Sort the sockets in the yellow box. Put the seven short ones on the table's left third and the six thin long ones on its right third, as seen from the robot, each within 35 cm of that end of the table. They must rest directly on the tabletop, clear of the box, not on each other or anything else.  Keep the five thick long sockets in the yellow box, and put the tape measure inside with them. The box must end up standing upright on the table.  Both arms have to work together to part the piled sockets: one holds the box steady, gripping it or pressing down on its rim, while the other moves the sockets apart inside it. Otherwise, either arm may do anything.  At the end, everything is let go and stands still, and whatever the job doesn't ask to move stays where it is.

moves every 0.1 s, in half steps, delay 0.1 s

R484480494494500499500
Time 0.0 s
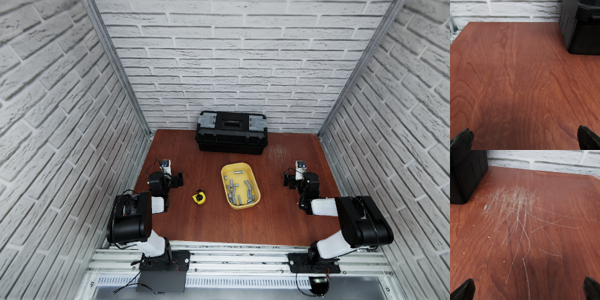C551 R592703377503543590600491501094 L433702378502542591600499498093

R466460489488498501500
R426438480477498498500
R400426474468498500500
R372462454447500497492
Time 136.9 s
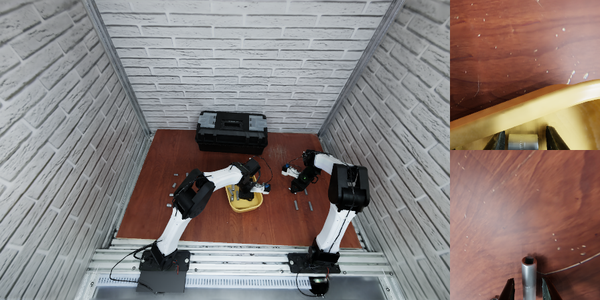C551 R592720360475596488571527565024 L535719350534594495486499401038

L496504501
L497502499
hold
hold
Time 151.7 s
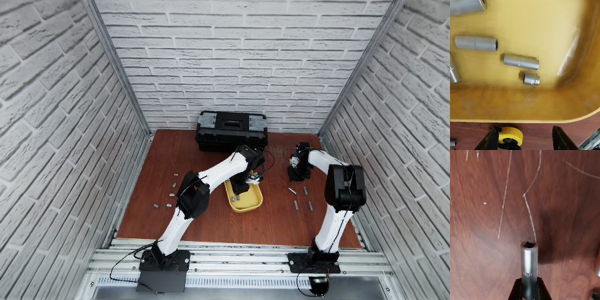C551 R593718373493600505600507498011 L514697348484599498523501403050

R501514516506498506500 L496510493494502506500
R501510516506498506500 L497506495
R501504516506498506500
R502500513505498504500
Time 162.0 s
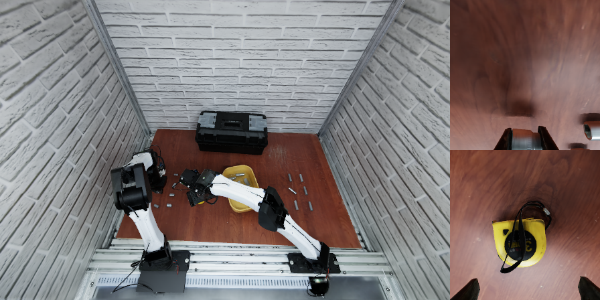C551 R474706344486597522590504543086 L417718355498598482600501494024

R497488502 L499516491
R500490500 L498514494
R503492498 L499510496
R503492498 L500504500
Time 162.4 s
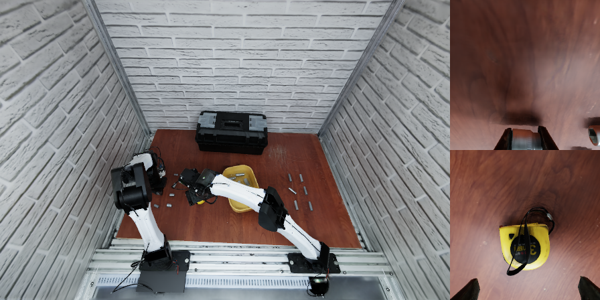C551 R473705344484596523590505543086 L416720354499598481600500495024

R503492498
R503496498
hold
R502504499
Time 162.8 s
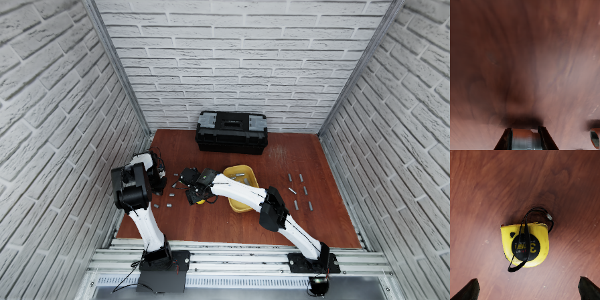C551 R473704344483596524590505543086 L416721354499598481600500495024

R500504500
hold
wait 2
R498510497499502498500 L500498500500500500516
R495516496 L500498500500502500516
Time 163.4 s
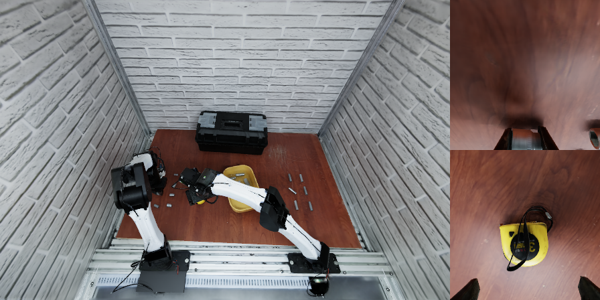C551 R473704344483596524590505543086 L416721354499598481600500495026

R493532500499504498500 L500498500500500500512
R491548504
R489568512 L500486500
R488588515 L500474500
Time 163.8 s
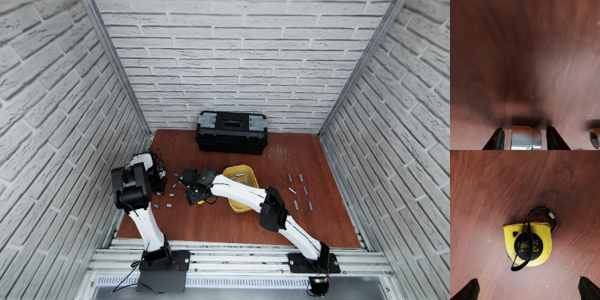C551 R472704344482595524591507542086 L416721354499598481600500495039

R492604517497504492500 L500446500
R495610518497504492500 L498420504
R501596516497502492500 L499400506
R503578515498502494500 L499390503
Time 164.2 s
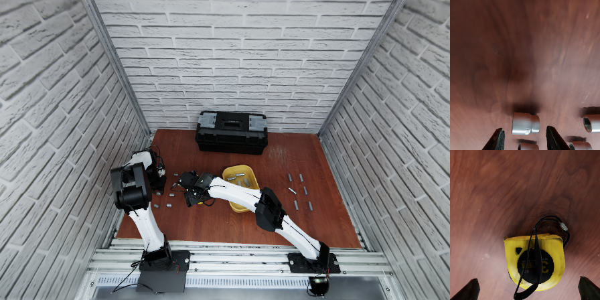C551 R469712345482595524591507542086 L416716355500598479600499495039

R502556513 L501402494
R505550511 L503420491
R508550509497502492500 L505448487
R510550508497502492500 L504464488
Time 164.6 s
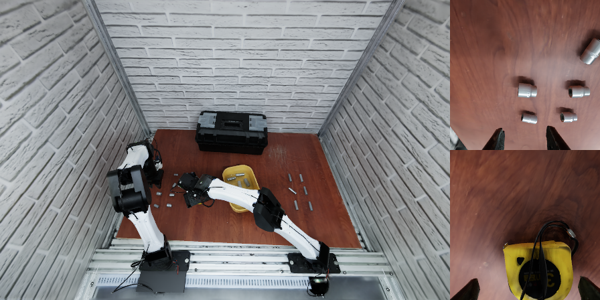C551 R468714345481595525591508542086 L416705356499598480600500495039

R512550507497502492500 L503472493
R510546508497502492500 L502474499
R512542507497502492500 L499474503506502501500
R511530505497502495500 L499474503506502501500
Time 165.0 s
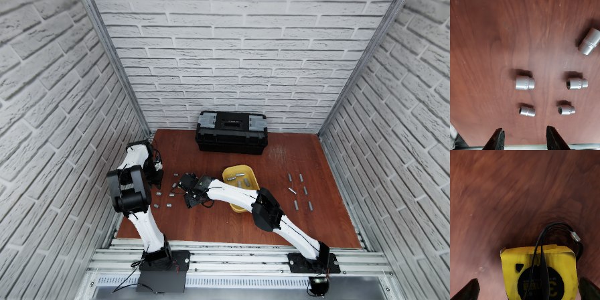C551 R469719345483596524591506542086 L416703354500598478600499495039

R506510506 L501476504506502501500
R503502505 L499484503
R503502505 L501494502
R505502504 L500502500
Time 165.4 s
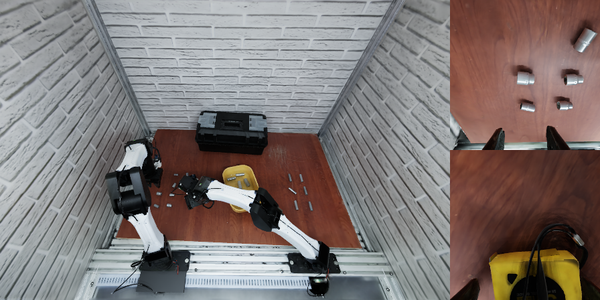C551 R469720346484596524591505541086 L416700355499598481600500495039

R505502504
R505502504
R504502502499500498461
R504502502499500498461
R503500501498500501479
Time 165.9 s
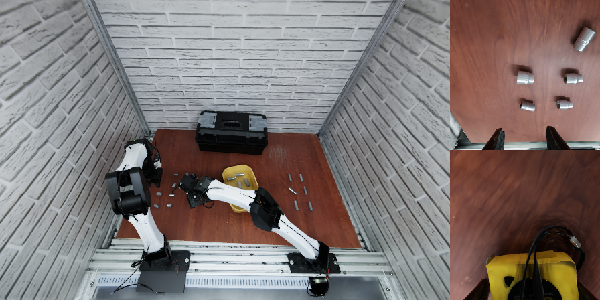C551 R469720347484596524591505541063 L416700355499598481600500495039

R499500496498498501491
R498500494498498501491
R498500494499498498491
R498500494
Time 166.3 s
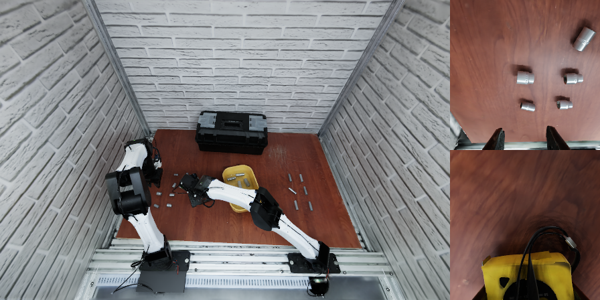C551 R470721347484596524591505540057 L416700355499598481600500495039

R498500494
R498500494
R498500494
R498500494
R499500496
R499500496
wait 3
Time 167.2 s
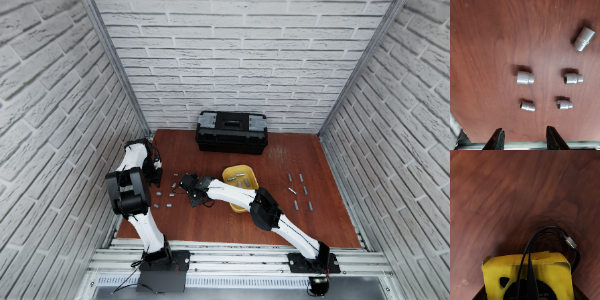C551 R470721347484596524591505540057 L416700355499598481600500495039

R502484496
R502468496
R508434494
R510400493
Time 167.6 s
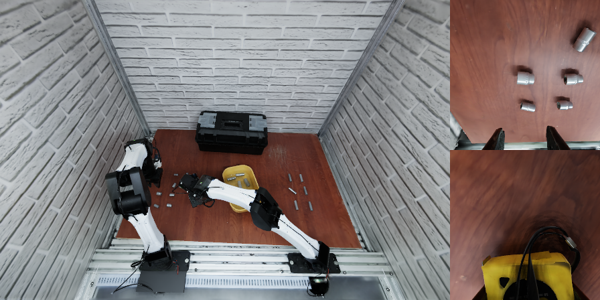C551 R471720346486596523591503541057 L416700355499598481600500495039

R545374491497498502490
R583356487493494500490
R637358485486490497490
R671358493484488498490
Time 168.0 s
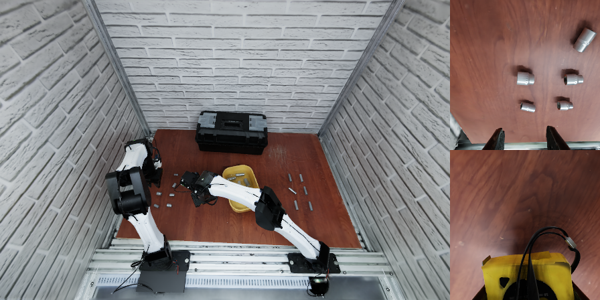C551 R478711343491598517590501543057 L416700355499598481600500495039

R689390500483486500490
R689426500481482501490
R666462496480480499490
R644478492481478501490
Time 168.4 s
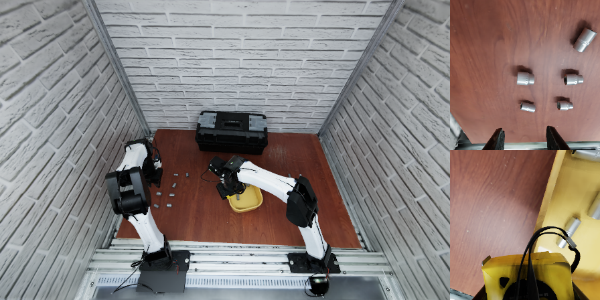C551 R510698343497600504589501546057 L416700355499598481600500495039

R594496492488480503490
R557510491496484508490
R520528494502488511490
R499542498506492513490
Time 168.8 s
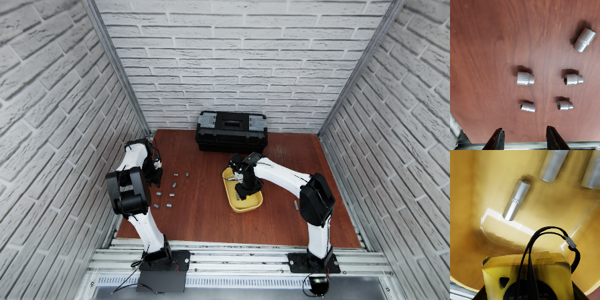C551 R528703342502600493586502551057 L416700355499598481600500495039

R487544509510496515490
R482546512512498514490
R482536512512498514490
R483530511510500510490
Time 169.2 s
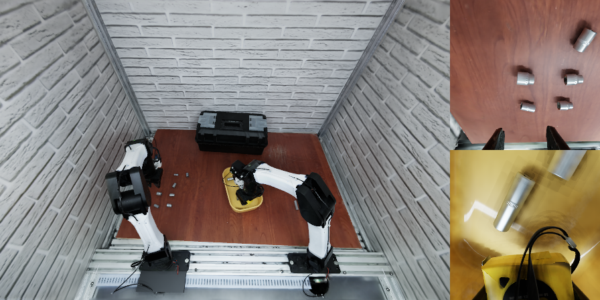C551 R529712341501600493584503553057 L416700355499598481600500495039

R486520512507500510490
R488514508506500508490
R492508506504500507490
R492504503504500507490
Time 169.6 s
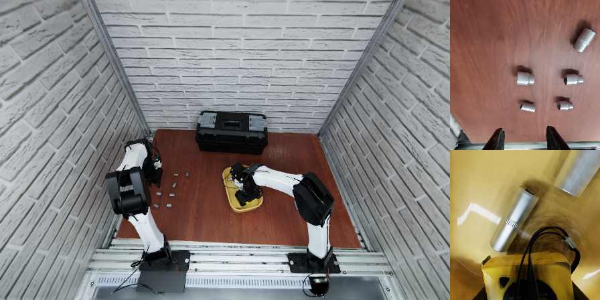C551 R528716342499600495584504554057 L416700355499598481600500495039

R494500502503500505490
R496498501
R497498499
R497496499
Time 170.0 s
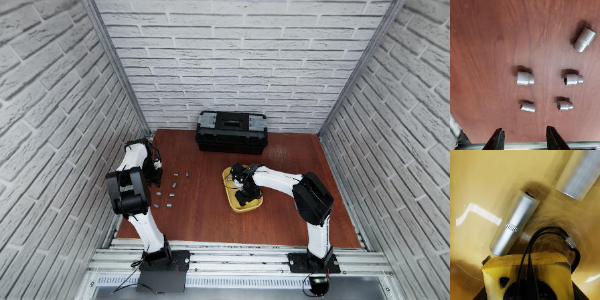C551 R528717342498600495584504554057 L416700355499598481600500495039

R497496499
R497496499
R496492501
R497490502
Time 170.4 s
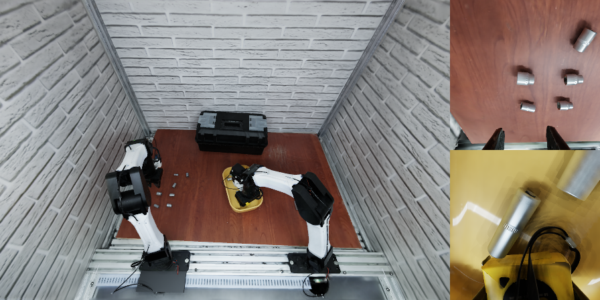C551 R528718342498600495584504554057 L416700355499598481600500495039

R497490502
R497492502
R497492502
R498492501
R498492501
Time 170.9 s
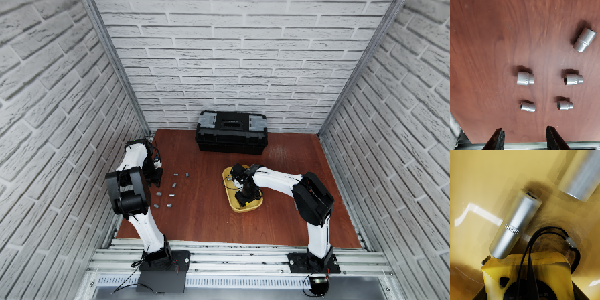C551 R528718342497600495584505554057 L416700355499598481600500495039

R500492500
R500496500
hold
hold
